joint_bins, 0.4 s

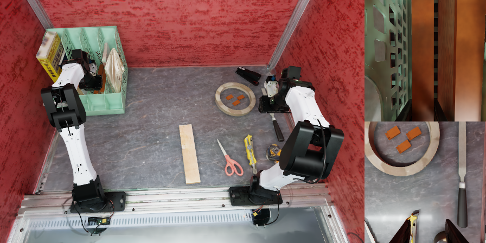R joints -17 85 68 -52 -7 -15, 325 -386 152, 36 -1 -93, -1 -100 0, 40. L joints 11 137 119 -50 3 6, 546 394 64, 37 2 -93, 5 -100 0, 22. Camera -164 -1 848, 53 -3 -85, -4 -100 1

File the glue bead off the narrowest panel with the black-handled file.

128 128 128 128 128 128 113 128 128 127 129 128 128 0
